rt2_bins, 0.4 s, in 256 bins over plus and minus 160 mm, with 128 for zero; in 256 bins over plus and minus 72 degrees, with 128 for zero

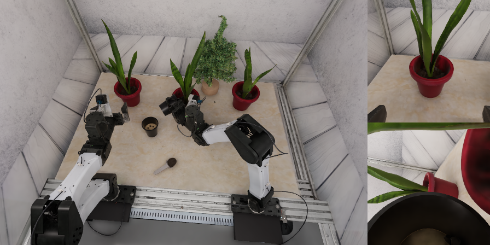R 389 89 165, 73 67 -13, 5 -25 -97, 70. L 316 324 223, 98 8 -17, 8 -100 4, 95. Camera -174 -5 881, 55 3 -84, 7 -100 1

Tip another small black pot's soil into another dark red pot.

0 134 132 124 127 128 128 115 128 128 128 128 128 128 1
